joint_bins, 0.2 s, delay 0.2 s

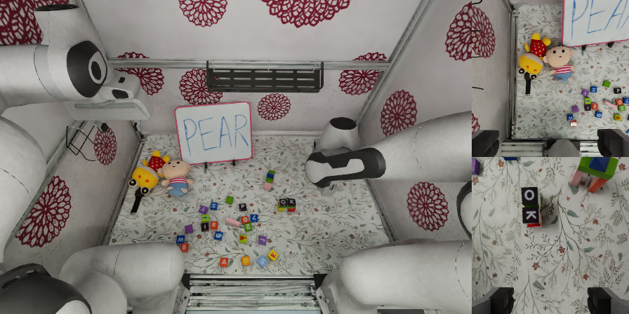R joints 11 -17 -3 -163 -6 146 -29, 350 -256 182, 0 -4 -100, 100 -6 0, 58. L joints 4 -40 5 -136 3 96 52, 331 374 466, 0 0 -100, 1 -100 0, 78. Camera -125 62 888, 64 -1 -77, 0 -100 0

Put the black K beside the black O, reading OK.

128 128 128 128 128 128 129 192 128 128 128 128 128 128 128 255
